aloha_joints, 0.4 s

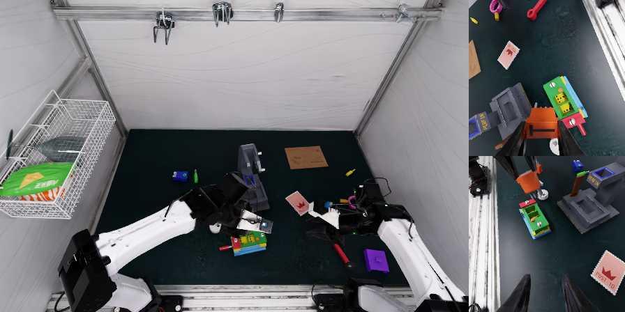R joints -5 60 43 -60 -50 -73, 191 -189 157, 19 76 -62, 96 -27 -3, 35. L joints -52 80 65 -41 12 60, 199 2 173, 16 -55 -82, -88 30 -37, 37. Camera -121 56 877, 64 -1 -77, -1 -100 1
[-0.901, 1.402, 1.138, -0.718, 0.214, 1.039, 0.39, -0.079, 1.053, 0.752, -1.055, -0.877, -1.267, 0.38]

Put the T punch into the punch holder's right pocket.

[-0.919, 1.486, 1.221, -0.865, 0.166, 0.844, 0.25, -0.169, 0.918, 0.582, -0.906, -0.825, -1.141, 0.38]
